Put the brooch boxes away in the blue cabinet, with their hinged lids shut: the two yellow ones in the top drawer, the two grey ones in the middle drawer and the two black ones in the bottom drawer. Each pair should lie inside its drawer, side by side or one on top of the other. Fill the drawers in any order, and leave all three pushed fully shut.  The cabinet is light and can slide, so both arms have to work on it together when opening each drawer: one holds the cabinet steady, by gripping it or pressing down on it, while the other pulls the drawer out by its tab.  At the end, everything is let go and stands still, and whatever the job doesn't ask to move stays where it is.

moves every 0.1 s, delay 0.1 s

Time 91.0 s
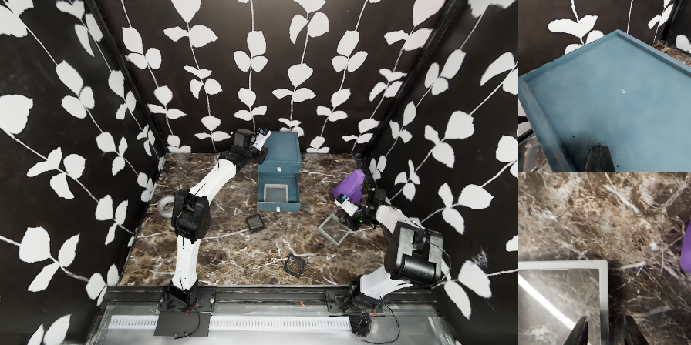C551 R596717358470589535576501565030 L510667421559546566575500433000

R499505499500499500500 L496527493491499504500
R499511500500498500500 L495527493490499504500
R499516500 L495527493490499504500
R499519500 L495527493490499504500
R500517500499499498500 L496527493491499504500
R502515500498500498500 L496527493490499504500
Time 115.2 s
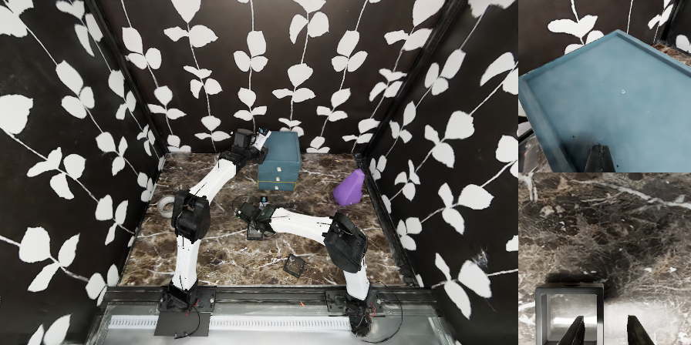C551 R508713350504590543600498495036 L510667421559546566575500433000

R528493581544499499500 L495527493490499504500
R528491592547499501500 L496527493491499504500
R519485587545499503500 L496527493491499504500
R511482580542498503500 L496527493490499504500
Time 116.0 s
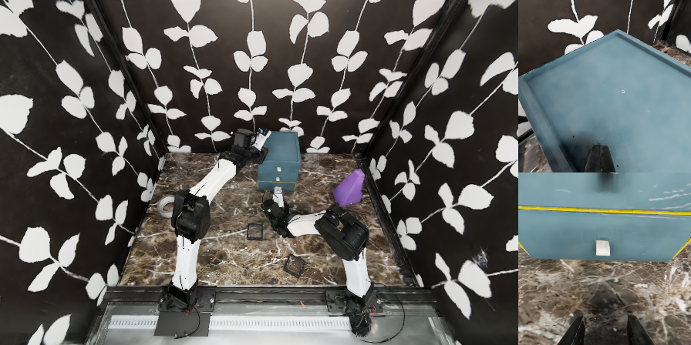C551 R524717384507548587600496495036 L510667421559546566575500433000

R498489512508499502500 L495527493490499504500
R500495508505500501500 L496527493491499504500
R502499506503500500500 L496527493491499504500
R502501505 L495527493490499504500
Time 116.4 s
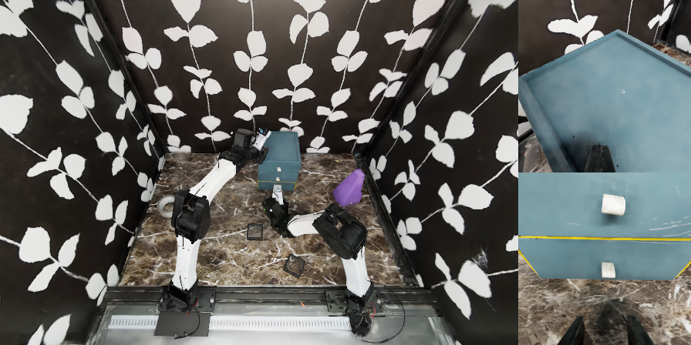C551 R523714387505542591600498495036 L510667421559546566575500433000

R502502504 L495527493490499504500
R502502502 L495527493490499504500
L496527493490499504500
L495527493490499504500
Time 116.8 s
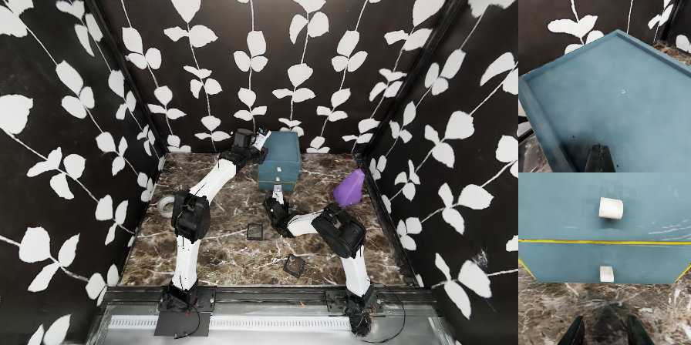C551 R523714388505540591600498495036 L510667421559546566575500433000

L495527493490499504500
L495527493490499504500
L496527493490499504500
R501502509 L496527493490499504500
R502503518 L496527493491499504500
R501503526 L495527493491499504500
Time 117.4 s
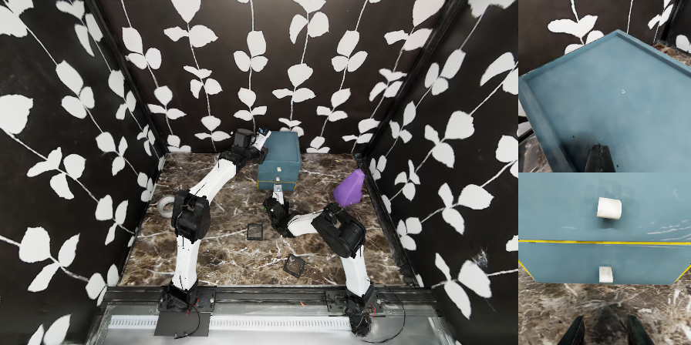C551 R524715389506540591600497494036 L510667421559546566575500433000

R497498531 L495527493490499504500
R492494528501497502500 L495527493490499504500
R491493524501496502500 L495527493490499504500
R491495520500496502500 L495527493490499504500
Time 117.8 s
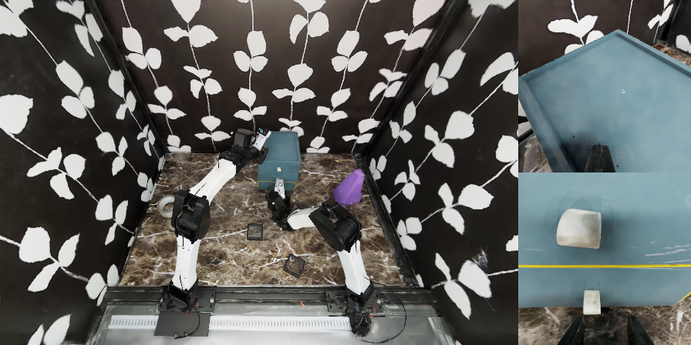C551 R527716397509540591600497492036 L510667421559546566575500433000

R491496518500496501500 L496527493490499504500
R491496513499497501500 L496527493491499504500
R492497508499497501500 L496527493490499504500
R492498504499497501464 L495527493490499504500
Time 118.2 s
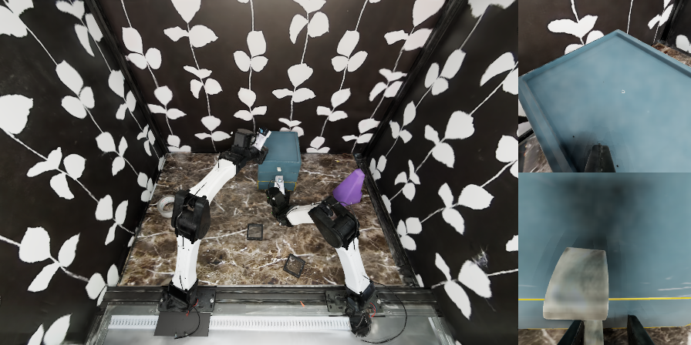C551 R526716402508540591600497493036 L510667421559546566575500433000

R492497504499497501464 L495527493490499504500
R496497503500499501484 L495527493491499504500
R498497504500500500487 L494527493491499504500
R498497503500500500487 L494527493490499504500
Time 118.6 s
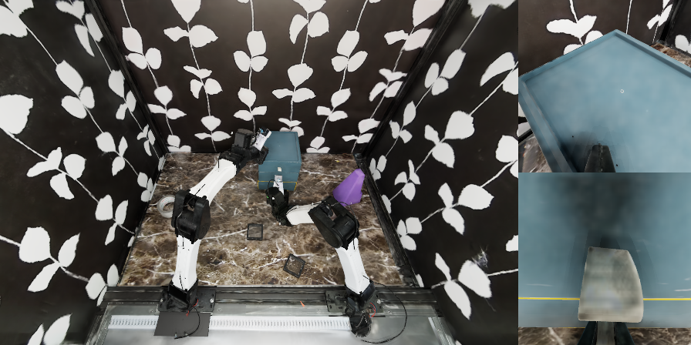C551 R525716402505540591600498495014 L511667421559546566574500433000

R498497503500500500487 L494527493490499504500
R500496492 L495527493490499504500
R502495482 L495527493490499504500
R503496467 L495527493490499504500
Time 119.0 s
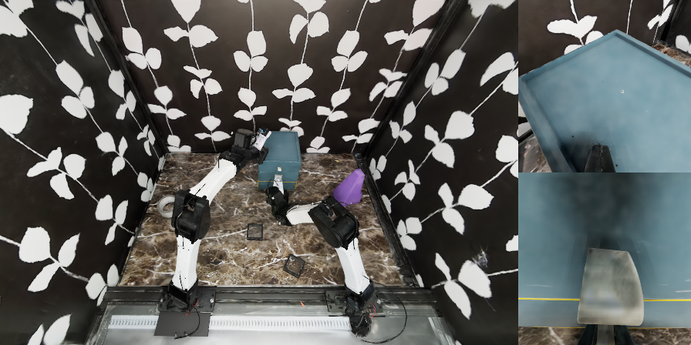C551 R525716402505541591600498495014 L511667421559546566574500433000

R506496455 L495527493490499504500
R506496448 L495527493490499504500
R506495448 L495527493490499504500
R506495448 L495527493490499504500
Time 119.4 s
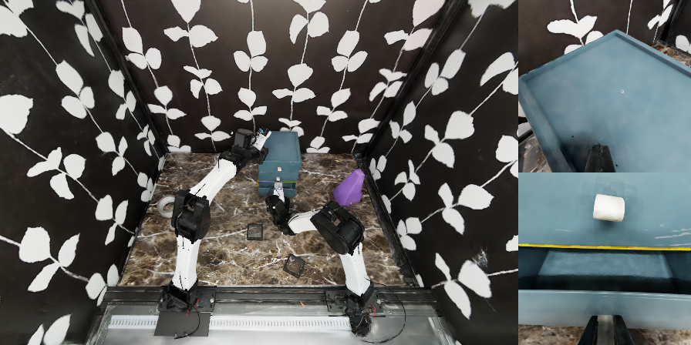C551 R524716390503541591600499497014 L511667421559546566574500433000

R506495448500503500490 L495527493490499504500
R507496448501503500490 L495527493490499504500
R507495447501503500490 L495527493490499504500
R507496451501503499490 L495527493490499504500
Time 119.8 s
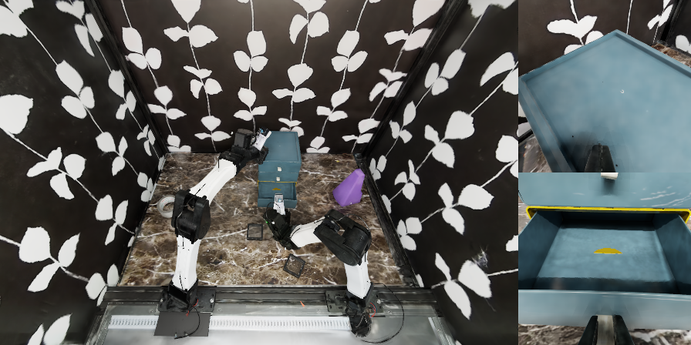C551 R524716375502541591600499498014 L511667421559546566574500433000

R507496454501504499490 L495527493490499504500
R508497464501504499490 L495527493490499504500
R508498471501504499490 L495527493490499504500
R509498481501503499490 L494527493490499504500
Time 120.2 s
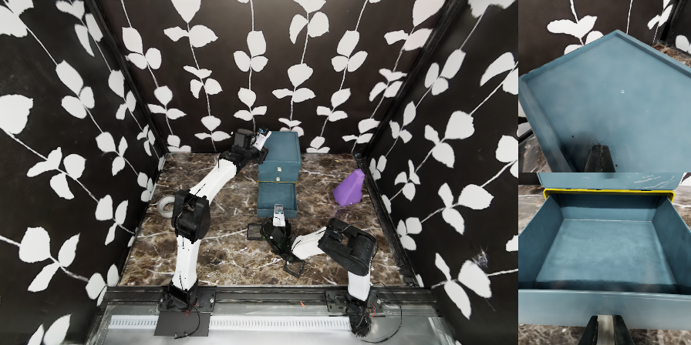C551 R523716363503541591600499498014 L511667421559546566574500433000

R509498487501503499490 L495527493490499504500
R510498491501503499518 L495527493490499504500
R510497492501503499518 L494527493490499504500
R510497493501503499515 L494527493490499504500
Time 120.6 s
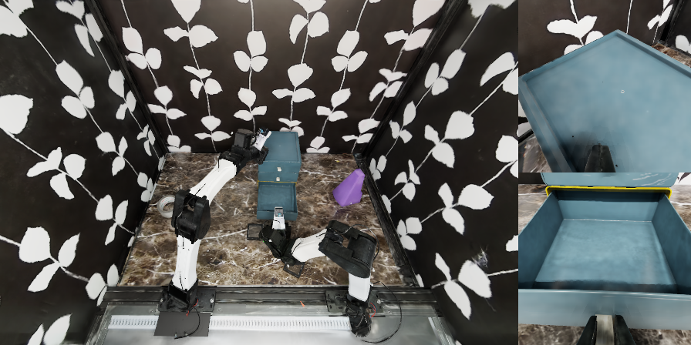C551 R523716360504541591600498497022 L511667421559546566574500433000

R506496493 L495527493490499504500
R503495495 L495527493490499504500
R502495497 L494527493490499504500
R499494496 L494527493490499504500
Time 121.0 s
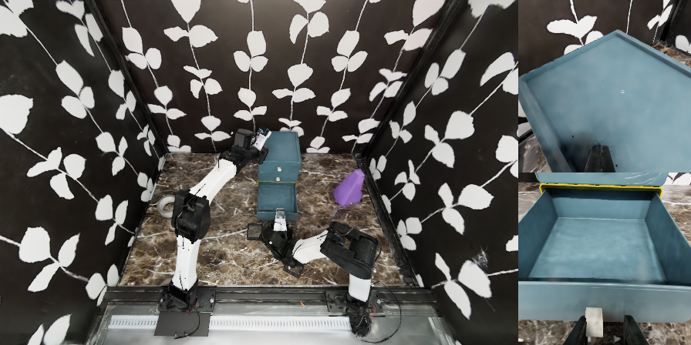C551 R525716359505540591600497495030 L511667421559546566574500433000

R496493494 L494527493490499505500
R494492493 L494527493490499504500
R492492493 L494527493490499504500
R493493497 L494527493490499504500
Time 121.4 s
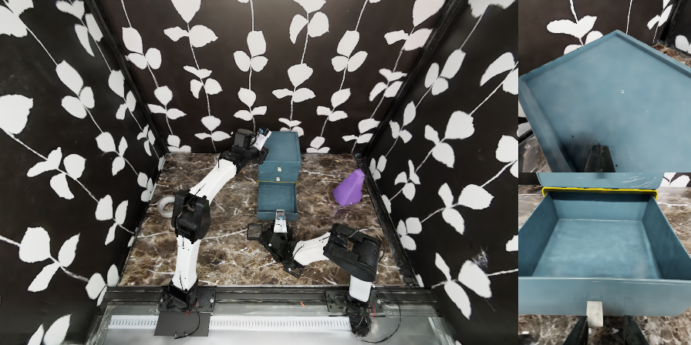C551 R525715356506540592600497495030 L511667421559546566574500433000

R493494500 L494527493490499504500
R494495502 L494527493490499504500
R493496503 L494527493490499504500
R492496503 L494527493490499504500
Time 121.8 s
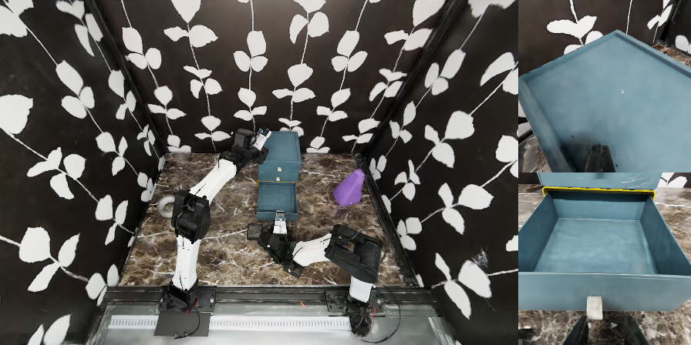C551 R525714355507540591600496494030 L511667421559546566574500433000

R492495503 L494527493490499504500
R493497502 L494527493490499504500
R496499501 L494527493490499504500
R498501500 L494527493490499504500
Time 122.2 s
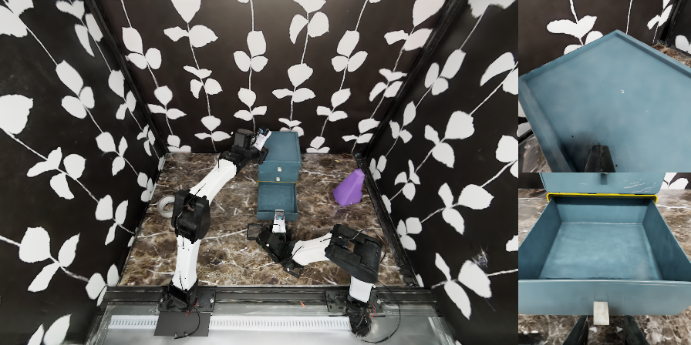C551 R523713356507539592600498494030 L511667421559546566574500433000

R498501500 L494527493490499504500
R499501500 L494527493490499504500
R499501500 L494527493490499504500
R499502500 L494527493490499504500
R499502500 L494527493490499505500
L494527493490499504500
L494527493490499504500
R499493494 L494527493490499504500
R499485489 L494527493490499504500
R506481476492502504500 L495527493490499504500
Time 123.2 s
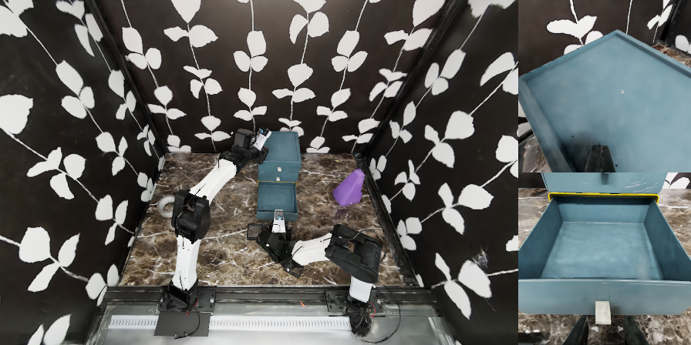C551 R523712355506540592600497495030 L511667421559546566574500433000

R513480467485507508500 L494527493490499504500
R528489451475512510500 L494527493490499504500
R542502437467515509500 L494527493490499504500
R555517425462518505500 L494527493490499504500
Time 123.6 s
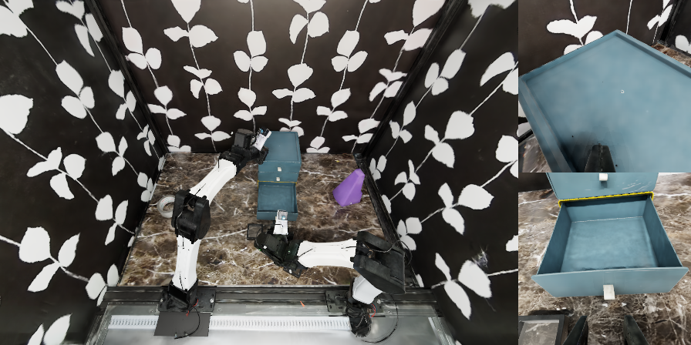C551 R522703346502551586599510492030 L511667421559546566574500433000

R562522419459520502500 L494527493490499505500
R562525421459521500500 L494527493490499504500
R560523423460522499500 L494527493490499504500
R551524437464521497500 L494527493490499504500
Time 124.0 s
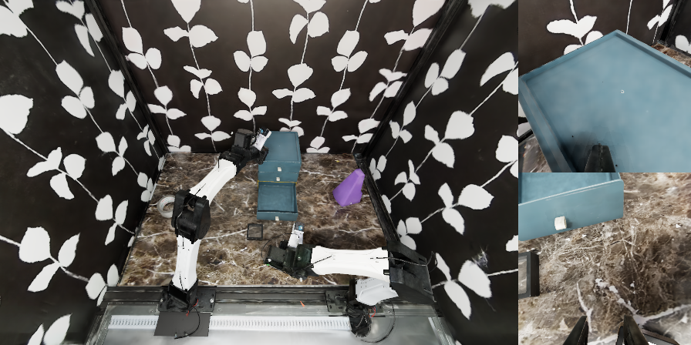C551 R534707324506579561596513474030 L511667421559546566574500433000

R545527448467518495500 L494527493490499505500
R535530465477513493500 L494527493490499504500
R526529478485508494500 L494527493490499504500
R519520488492505495500 L494527493490499504500
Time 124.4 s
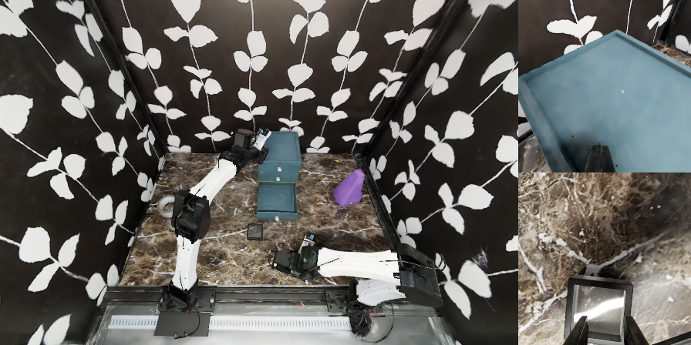C551 R541713311511593536591505459030 L511667421559546566574500433000

R515514494496504495500 L494527493490499504500
R513508497497503495500 L494527493490499504500
R513507498498503495500 L494527493490499504500
R514507498498503494500 L494527493490499505500
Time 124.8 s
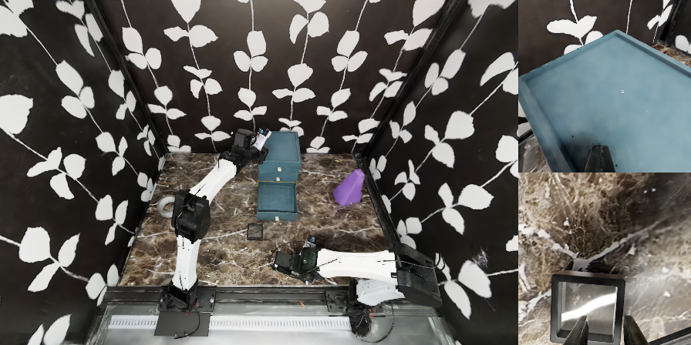C551 R542715309511594532590504457030 L511667421559546566574500433000

R514506498498502494500 L494527493490499504500
R513505498499502495500 L494527493490499504500
R511503498499501496500 L494527493490499504500
R507501498499501497500 L494527493490499504500
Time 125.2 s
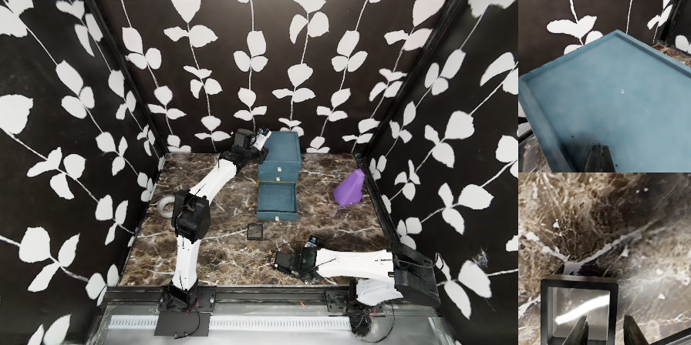C551 R544717309514594531590501456030 L511667421559546566574500433000

R504500499 L494527493490499504500
R502499500 L494527493490499504500
L494527493490499504500
L494527493490499504500
